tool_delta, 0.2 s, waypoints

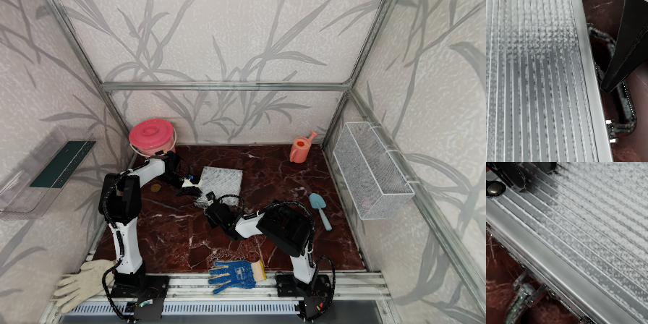R -135 852 419, -46 61 65, 83 3 56, 0. L -204 809 482, 73 66 -15, -24 4 -97, 15. Camera 886, 0 77 64, 100 0 0

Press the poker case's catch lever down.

R487510502496496499500 L481518511494498496499
